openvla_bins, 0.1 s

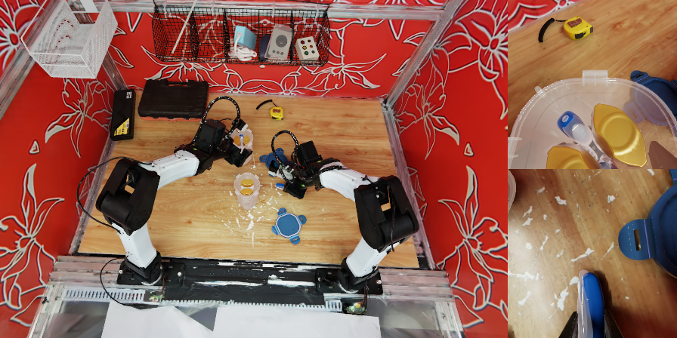R 119 66 980, -39 28 88, 42 -79 44, 23. L -50 -85 975, 53 -21 82, 73 60 -32, 92. Camera 908, 1 -48 -88

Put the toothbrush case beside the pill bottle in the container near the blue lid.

128 126 123 128 128 128 0 123 132 121 127 128 128 255
